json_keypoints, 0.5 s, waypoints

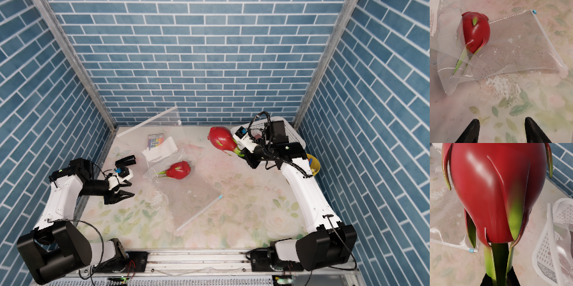R 330 -171 271, 47 56 -68, 79 -61 4, 12. L 231 280 164, 28 -64 -72, -90 -43 2, 50. Camera -126 -62 889, 64 0 -77, -1 -100 0
{"right": {"points": [273.9, -238.2, 352.8, 317.4, -161.1, 270.1, 342.6, -180.6, 271.4]}, "left": {"points": [197.0, 356.6, 250.3, 199.0, 265.3, 164.9, 262.8, 295.3, 163.3]}}

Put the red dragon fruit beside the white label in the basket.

{"right": {"points": [351.0, -344.2, 371.4, 409.6, -286.0, 283.4, 426.0, -305.5, 285.1]}, "left": {"points": [197.0, 356.7, 250.1, 199.2, 265.4, 164.8, 262.4, 295.1, 163.2]}}
